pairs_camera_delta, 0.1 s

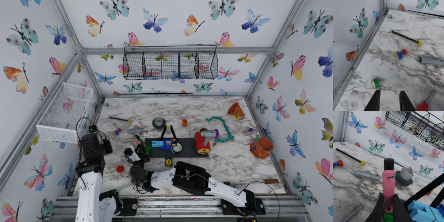R -145 194 860, -3 -78 63, 91 -28 -32, 15. L -325 159 789, -23 -19 95, 95 -24 18, 29. Camera 881, 0 -63 -77

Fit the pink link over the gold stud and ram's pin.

R: position x=+0 y=+0 z=+4 rotation rx=-0.1 ry=+0.3 rz=-0.3 grip=-15 | L: position x=+0 y=+0 z=+0 rotation rx=+0.1 ry=+0.0 rz=+0.0 grip=+1
